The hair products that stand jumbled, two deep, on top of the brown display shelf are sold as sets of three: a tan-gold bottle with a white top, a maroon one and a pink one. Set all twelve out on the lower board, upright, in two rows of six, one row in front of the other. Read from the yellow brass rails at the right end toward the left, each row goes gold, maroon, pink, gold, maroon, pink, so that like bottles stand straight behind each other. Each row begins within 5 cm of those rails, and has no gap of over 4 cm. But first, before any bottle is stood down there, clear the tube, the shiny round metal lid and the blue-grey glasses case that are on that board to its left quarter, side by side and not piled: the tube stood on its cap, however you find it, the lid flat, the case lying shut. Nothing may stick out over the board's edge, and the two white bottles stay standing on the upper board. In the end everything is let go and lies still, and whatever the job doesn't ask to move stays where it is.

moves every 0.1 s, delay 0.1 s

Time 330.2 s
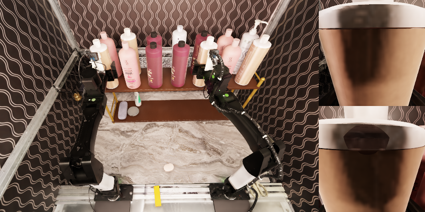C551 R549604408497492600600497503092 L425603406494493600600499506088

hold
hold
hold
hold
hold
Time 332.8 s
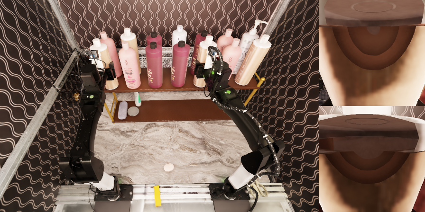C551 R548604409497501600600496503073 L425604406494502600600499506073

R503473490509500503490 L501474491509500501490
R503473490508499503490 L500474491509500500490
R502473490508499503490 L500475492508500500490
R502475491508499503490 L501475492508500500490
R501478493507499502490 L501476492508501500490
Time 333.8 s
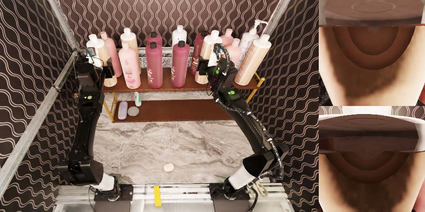C551 R550596405498493600600499502073 L425596403494494600600499506073

R498505504 L499503504
R498506504 L499503504
R498505504 L500503504
R498505504 L500502504
R498505504 L500502504
R498505504 L499502504
R498505504 L500502504
R498505504 L500502504
R499505504 L500502504
R499505503 L500502503
R499503503
R500502502 L500498500
L500497499
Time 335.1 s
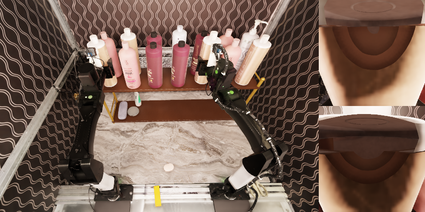C551 R549597406497494600600498503073 L425598404494495600600499506073

L500497499
L501497500
L500497499
L500497499
L500497500
L500497500
L500497500
R501499490 L501497487
R501499482 L502497474
R501499471 L503497460
R502495460 L503491447
R504486452504501501490 L503484440504500500490
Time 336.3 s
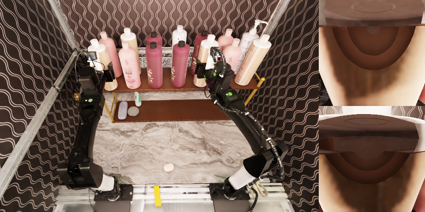C551 R547602404495498600600497505073 L425601398493498600600499507073

R508480458505502502490 L502482450505500500490
R512481458505503502490 L505491454
R512487459504503502490 L508504458
R510497457501503501490 L510517459496500500490
R507500466 L509517470495500500490
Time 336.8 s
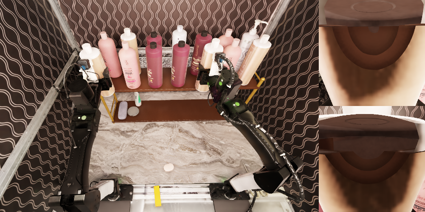C551 R548598388495493600600498505073 L427595378494490599600499506073

R511507471 L516522479496501500490
R516517475499503499490 L523528487496500500490
R519527475498504499490 L530537491496501500490
R515520481499504499490 L522530496496500501490
R516518488500503500490 L519524498
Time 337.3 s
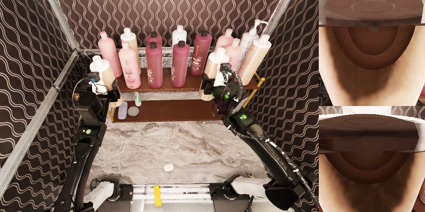C551 R552602380496494600600497504073 L438604372499495600600499501073

R518518493502503501490 L519518499502497501490
R522524495502503501490 L523520499503496501490
R520520496501502501490 L520515498503498501490
R519519498502502502490 L519515499503498500490
R517518498503501502490 L520515500504497500490
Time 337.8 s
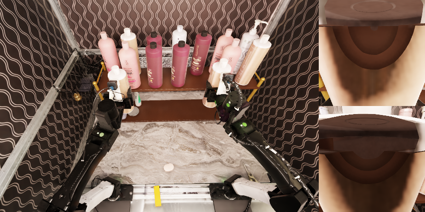C551 R558613378500496600600496499073 L451615372502498600600500498073

R519521497504500503490 L524520502504497500490
R516516497503500502490 L521519503502498501490
R516516497503501503490 L523524506
R516515497504500503490 L524527506
R518519497504500503490 L528530505500498501490
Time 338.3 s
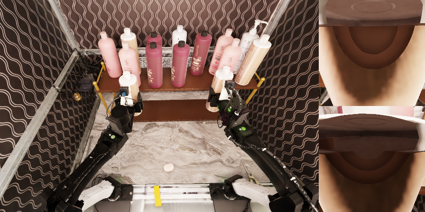C551 R564623379502497600600495498073 L460621372501495600600500499073

R517514497504500503490 L523526504
R516515498504501503490 L525527504
R515515497504500504490 L525527504500499501490
R517518497505500504490 L529530504
R515513496505500503490 L524528504
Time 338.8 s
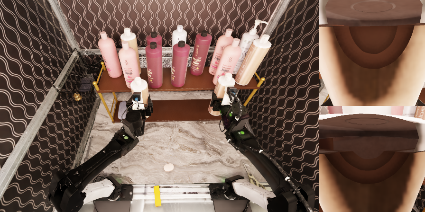C551 R572634380504498600600496496073 L472631374501495600600499499073

R516513497505501503490 L526530503499500502490
R515513497505500503490 L526530503499500502490
R517516498506500503490 L530532503
R516513498505501503490 L525529502498501503490
R515515499504501503490 L527532502498501503490
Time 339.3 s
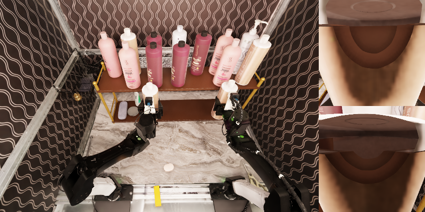C551 R578643380506498600600496494073 L483639375502494600600498498073

R514517500504500503490 L527533502498501503490
R517522501504500502490 L532536503498501503490
R515522502503501502490 L527532502497501504490
R514525502 L528531502497502504490
R514524502502500502490 L528527502499501503490
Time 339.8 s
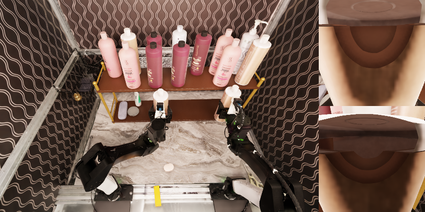C551 R586653381509498600600497491073 L496652376505497600600500495073

R516524502503500502490 L532526504
R514518501503501502490 L528521503499501502490
R515519500504501502490 L530520503
R515520500504500502490 L530519503500502501490
R517523500505500502490 L535522504
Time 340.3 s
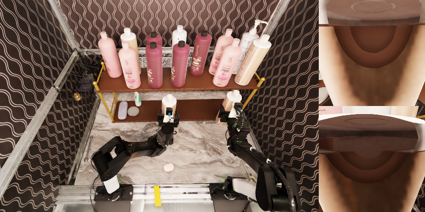C551 R591662382510498600599497490073 L505661376505497600600501495073

R514520500503501502490 L530522503
R512518499503501502490 L529525502498502504490
R510513498504500501490 L526522502498502504490
R510511498505500501490 L525520503498501503490
R510512497504500501490 L522520502498501503490
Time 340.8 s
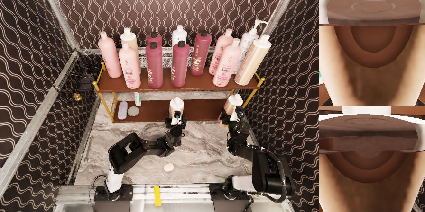C551 R597671383510498599599498489073 L517669378507496600600499493073

R509511496503501501490 L519519501498502504490
R506508496503501501490 L515516501498502504490
R504506496503500502490 L512515502498501504490
R504506496503500502490 L512513502498501504490
R505508495 L512513501498501504490
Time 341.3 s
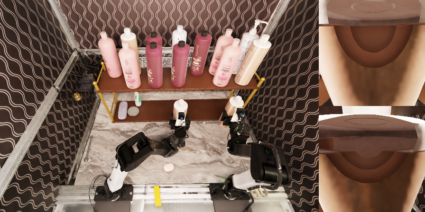C551 R599674384511496599599498489073 L522673378507496600600498493073

R505511495 L512514500498502505490
R505512495 L512515500497502505490
R505512495 L513516500497502505490
R504510494 L511514500497501505490
R503508494 L509513500497501506490
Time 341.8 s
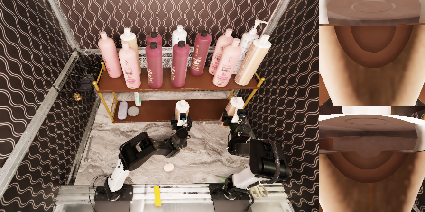C551 R601676384511495599599498489073 L525675379507495600600497493073

R502507494 L506512500497501506490
R501507495 L505511500497501505490
R502508495 L505511500497502505490
R502509495498502502490 L505511501497502506490
R502508495498502502490 L505511501497502506490
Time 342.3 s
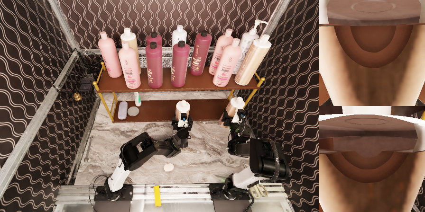C551 R601676384511494599599498489073 L525675378507495600600497493073

R502504497 L505510500497502505490
L504509500498502505490
R502498500 L503506500499501503490
R501498500 L502503500
hold
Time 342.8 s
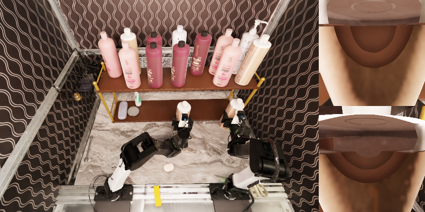C551 R601678383511496599599500489073 L526678379508498600600501492073

L500498499
L500496500
L500497500
L499497500
L499498500
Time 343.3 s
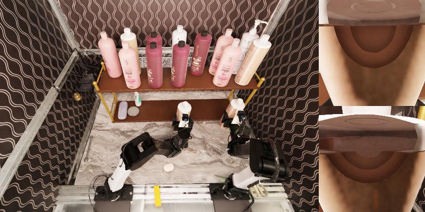C551 R602678383513496599599500487073 L526678379509498600600502491073

L498498500
L498498500
L499498500
L499498500
R502499510 L500498510
R503498520 L501498521502500499490
R505498533502500499490 L503498534503500499490
R507495541 L503500543504501500490
R507494545503500499490 L501501548503500501490
R505492546503499499490 L502501548503501501490
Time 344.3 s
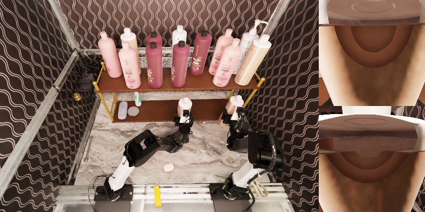C551 R604679392513497599599500487073 L528677388508495600600501492073

R504493547503499499490 L505499546502502501490
R503496547 L509499545501504501490
R501501534 L509501532499504502490
R501503534 L509504533498504503490
R502504537 L508506536497504503490
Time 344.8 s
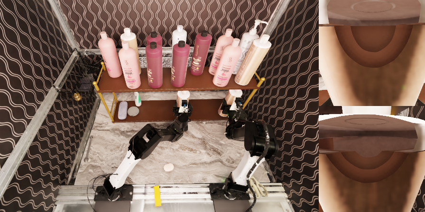C551 R607677408513492599599500487073 L528677406506491599600499494073

R501502534 L508505531498504502490
R501501536 L506505535498504502490
R501501536 L504504538498503502490
R501500533 L505502532498503501490
R501501532 L504501531498503501490
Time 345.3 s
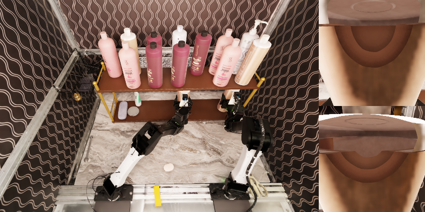C551 R609678420513493599599500487073 L531678418507492599600501493073

R500502528 L503501527498502501490
R499502528 L505499527
R499501525 L504499523
R498500518 L502499516
R497501514 L500501512
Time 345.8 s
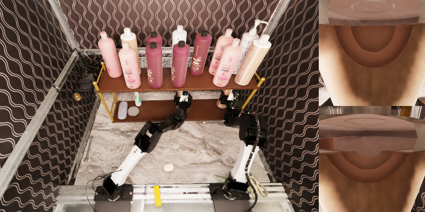C551 R610680429513494599599500487073 L532680428508493599600503492073

R497502511 L500502509
R496503511 L500502509
R496503511 L499501509
R496501511 L498503509
R496501511 L498506509
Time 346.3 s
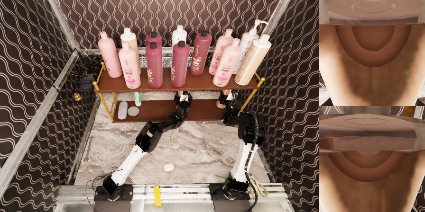C551 R610682431513495599599500487073 L533682430508493599600503492073

R496503510 L498507509
R496503508 L498507508
R496503507 L497507506
R496503506 L497507505
R496503506 L497507505
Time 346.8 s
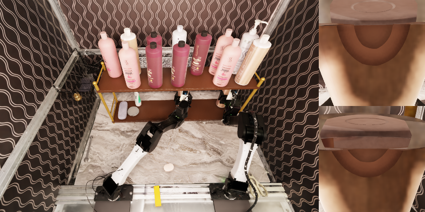C551 R611682432513494599599500487073 L533682431508492599600502492073

R496503506 L497507505
R496503506 L498507504
R496503505 L498506503
R496503503 L499506502
R497503502 L499506501
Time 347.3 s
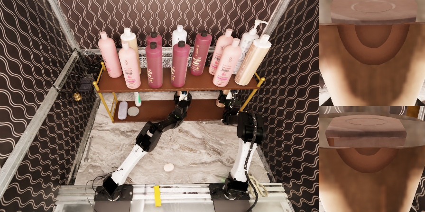C551 R610682433513493599599499487073 L532682432509492599600500491073

R498503501 L500506501
R498503501 L500506501
R498503501 L500505501
R499503501 L500505500
R499503500 L500505500
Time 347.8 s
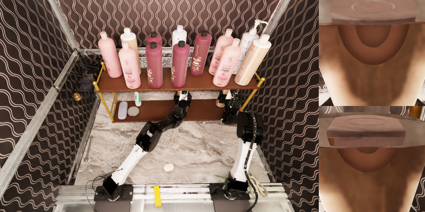C551 R610682434513493599599499487073 L532682432509492599600500491073

R499503500 L500505500
R499503500 L499505500
R500503500 L499505500
R500503500 L500505500
R500503500 L499505500
R500503500 L500505500
R500503500499500501520 L500505500499500501520
R500503500499500501520 L500505500499500501520
R500503500499500501519 L500505500499500501518
R502521498493501501500 L500510500497500502500
R503533497488501501500 L502514499496500503500
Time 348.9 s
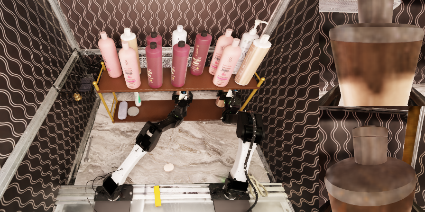C551 R609674434512482598599499488092 L532680432509489599600498491091

R503533498488501501500 L502514499496500503500
R501532486489501501500 L500515487496500503500
R499527475491501501500 L499516474496500503500
R497518464494500500500 L497512461498500502500
R497501460 L497493453
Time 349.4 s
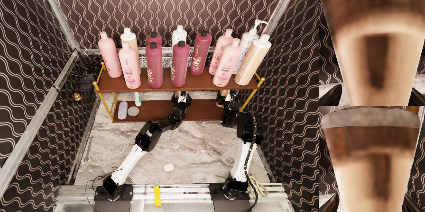C551 R608687427512496599599500488092 L529691428510499600599505490091

R497489459503500498500 L499476449506500494500
R498486470505501498500 L499468462507499493500
R498488470504501498500 L496469464507498493500
R498491467503501499500 L492476463505497494500
R497495459 L490484456503497496500
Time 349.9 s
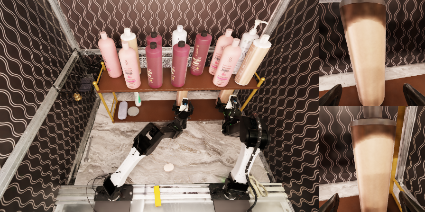C551 R605686413512496599599500488092 L531688411512496599599504488091

R499491468 L490485466503497496500
R500491468 L493480463504498495500
R500492466502501499500 L491477461504498495500
R498495458 L487477456503497496500
R499493469 L490477466503497496500
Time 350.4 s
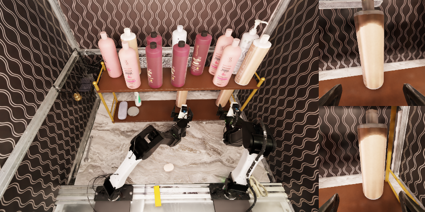C551 R603686398512496599599500488092 L528687396512496599599504488091

R494481468501499499500 L482463467503497496500
R489472464 L473452467502496497500
R483456470499497499500 L464438474502495497500
R480448484498496499500 L463427485502495497500
R478452498493496500500 L463430494501495499500
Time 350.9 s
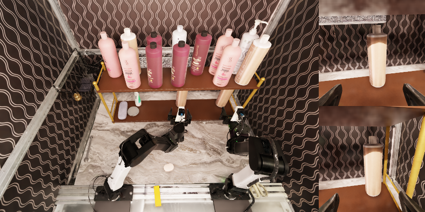C551 R599666384510486598599499489092 L520666385509491599600499491091

R477460506488496501500 L464442497498495503500
R478465508486496501500 L462452500495495505500
R480468507485497501500 L464455501494496507500
R481468506485498500500 L466452500494497506500
R481465506485498500500 L469445500496498504500
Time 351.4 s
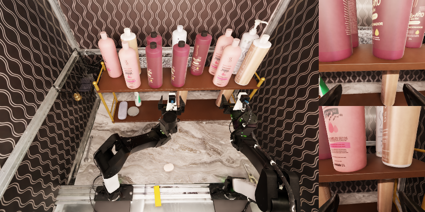C551 R588641384502485599600500498092 L506641384503490599600498497091

R481461505487499499500 L470442500496499503500
R481459504488499499500 L470443500496499504500
R484458505488499498500 L470446500495500504500
R487457506489499498500 L471449500495500504500
R493467510489500498500 L478462500495500504500
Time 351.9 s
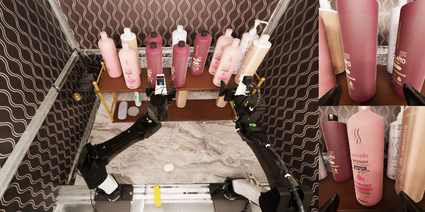C551 R579614384496487599600501504092 L492613385498489599600497501091

R496482514488501498500 L484474499495501504500
R499505514487502498500 L494493499494502504500
R500517512488502498500 L499503500495502504500
R501520509490502498500 L501505500496502502500
R501515508493502498500 L501503499
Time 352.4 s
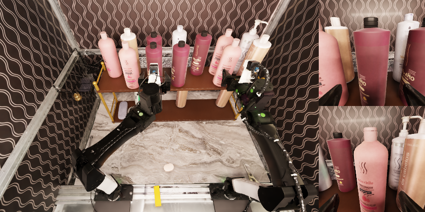C551 R578603386496492600600501504092 L487604385498492600600501502091

R501511507495501498500
R501508506496501498500 L499498499
R500506505497501498500 L499497499
R501502503 L498496499
L498496498
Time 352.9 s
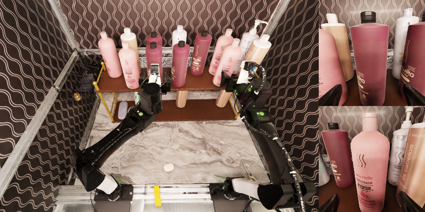C551 R578606388497498600600499503092 L488605385499494600600501501091

R500498500 L499497498
R500498500 L499497499
L499498499
hold
hold
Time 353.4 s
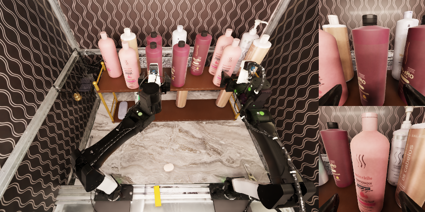C551 R578606388497498600600499503092 L487604385499494600600500501091

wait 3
R500499512 L500501513
R500499524 L500501524
R500500535 L501502536
R501501536 L507510542
R502498531 L512517541497502503500
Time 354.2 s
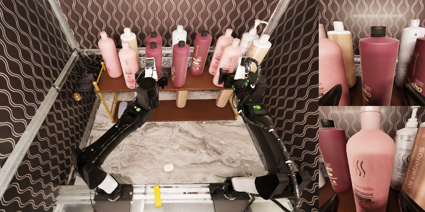C551 R577607396497499600600499503092 L484600390497490600600498503091

R502494524503500501500 L513518535496502503500
R502491516504499501500 L511515526497502503500
R502491513504499501500 L509512522498502502500
R503493512503500501500 L507512520498501502500
R503494511 L507513520497501502500
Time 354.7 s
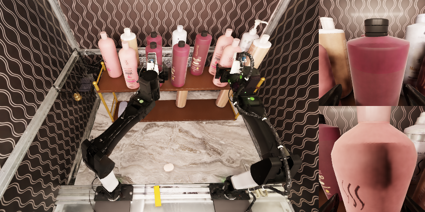C551 R577608405497499600600498503092 L485601400498491600600499502091

R503496511 L508516519497501502500
R503497510 L508517519497501502500
R503497510 L508517519497501502500
R503497510 L508516519497501502500
R503497507 L508516516497501502500
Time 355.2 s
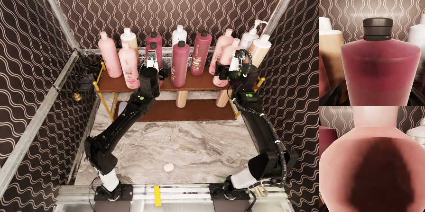C551 R576607409497499600600499503092 L485600404498491600600499502091

R503497504 L507516513497501502500
R503498502 L507516511497501502500
R503497501 L507516510497500502500
R503498501 L507516510497500502500
R502499501 L507516510497500502500
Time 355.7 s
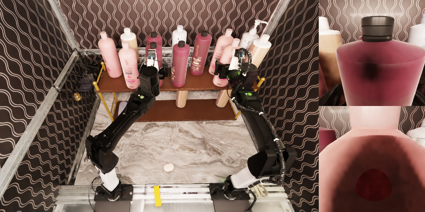C551 R577607411497498600600499503092 L485601405499491600600499501091

L506515508497500502500
L504510505
L501503501
hold
L500498499
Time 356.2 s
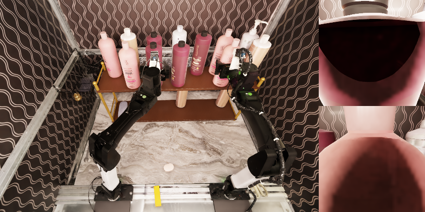C551 R577606411497497600600499503092 L487605408499494600600501501091

L500498499
L500498499
L500498499
L500498499
L500498499
L500498499
L499498499
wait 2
R500501500500500500460 L500499499500500499460
R500501500500500500460 L500499500500500499460
R499501500500499500460 L501499500500501500460
R500501500500499499460 L500499500500501500460
R499501500500499499460 L501499499500501500460
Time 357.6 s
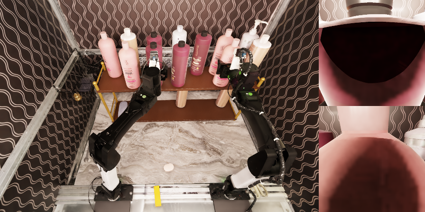C551 R578606411498497600600500502079 L487605408498494600600501502077

R498493496 L501492496
R498486493 L501484493
R499478490 L501477490
R499471487 L498470488
R499472487 L498470489504499499490
